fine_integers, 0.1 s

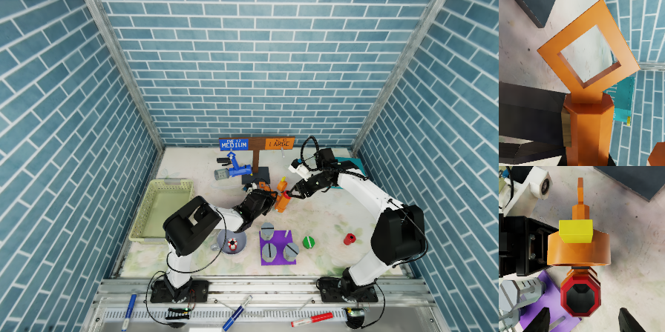R 334 -129 168, 14 61 -78, 67 -64 -38, 55. L 357 -58 101, 69 -62 -38, 23 -31 92, 23. Camera -128 61 883, 64 -1 -77, 0 -100 1
33401,-12902,16761,-23746,-8642,-4869,5493,35718,-5764,10100,18637,7453,5983,2289

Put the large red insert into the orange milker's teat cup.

33186,-13180,17602,-23680,-8692,-5157,5570,35724,-5771,10114,18641,7455,5982,0
